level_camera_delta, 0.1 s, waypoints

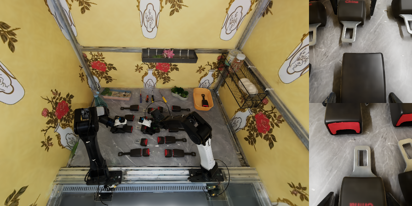R -58 882 457, -67 74 10, 16 2 99, 62. L -215 879 458, 76 64 -7, -9 0 -100, 64. Camera 899, 1 78 63, 100 -1 0

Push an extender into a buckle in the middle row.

R500500501501499501469 L500500500500500500465
